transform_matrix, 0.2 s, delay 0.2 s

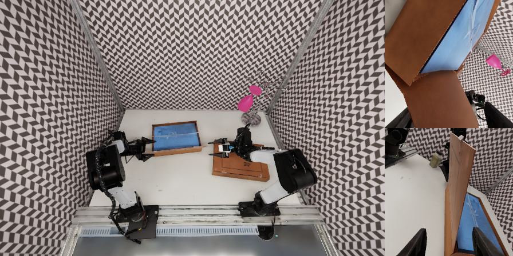R 268 -71 168, 4 99 -16, 85 5 53, 53. L 318 251 108, 37 -81 -46, 59 -18 79, 80. Camera -172 59 889, 63 -4 -78, -4 -100 2
right matrix: -0.529 0.848 0.042 0.268 0.154 0.047 0.987 -0.071 0.834 0.529 -0.156 0.168; gripper: 0.053
left matrix: 0.717 0.593 0.366 0.318 0.562 -0.181 -0.807 0.251 -0.412 0.785 -0.462 0.108; gripper: 0.080

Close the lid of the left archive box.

right matrix: -0.496 0.868 0.023 0.278 0.151 0.060 0.987 -0.055 0.855 0.493 -0.161 0.169
left matrix: 0.712 0.601 0.362 0.317 0.567 -0.190 -0.801 0.252 -0.413 0.776 -0.476 0.104
